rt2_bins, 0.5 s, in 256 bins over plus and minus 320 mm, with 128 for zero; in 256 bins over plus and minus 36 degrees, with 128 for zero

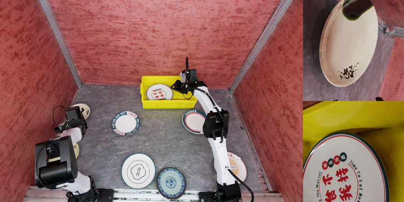R 640 -115 109, 57 46 -68, 8 -85 -51, 27. L 378 454 94, 68 39 -62, 54 31 79, 32. Camera -114 56 883, 63 -2 -78, 2 -100 4

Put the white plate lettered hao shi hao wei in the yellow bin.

0 89 159 139 145 138 127 176 128 128 128 128 127 128 170
